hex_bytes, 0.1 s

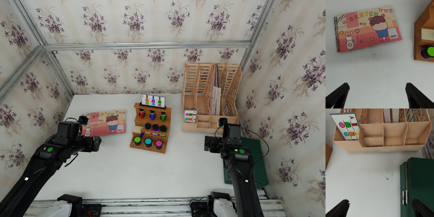R 250 695 383, 5 78 62, 100 1 -8, 88. L -343 690 392, 5 76 64, 100 1 -8, 85. Camera 873, 0 76 65, 100 0 0

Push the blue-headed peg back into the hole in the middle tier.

8008008008008008000028077BC7EE8248117CE012
